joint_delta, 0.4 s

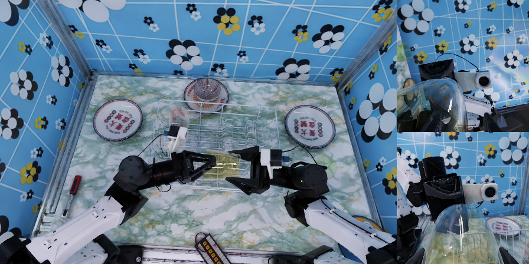R joints 25 77 25 68 -59 15, 227 -45 277, 10 98 14, 99 -10 -2, 68. L joints -35 68 30 48 39 -88, 227 13 302, 25 -96 11, -15 8 99, 42. Camera 10 39 865, 47 1 -88, 5 -100 1

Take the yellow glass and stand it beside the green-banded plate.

R500500500500500500460 L488504505489488513501
